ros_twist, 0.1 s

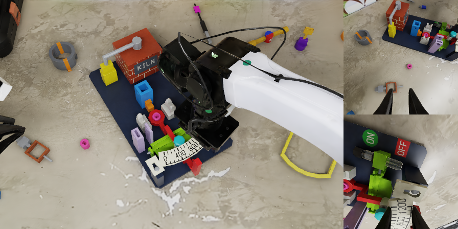R 281 -61 87, 1 0 -100, -69 -73 -1, 30. L 262 267 185, 55 -48 -68, -65 -76 1, 22. Camera 11 17 709, 46 -3 -89, -3 -100 2

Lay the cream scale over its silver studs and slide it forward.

right_twist: {linear: {x: -0.002, y: 0.002, z: -0.020}, angular: {x: 0.00, y: 0.00, z: 0.00}}
right_gripper: {position: 0.000}
left_twist: {linear: {x: 0.000, y: 0.000, z: 0.000}, angular: {x: 0.00, y: 0.00, z: 0.00}}
left_gripper: {position: 0.023}
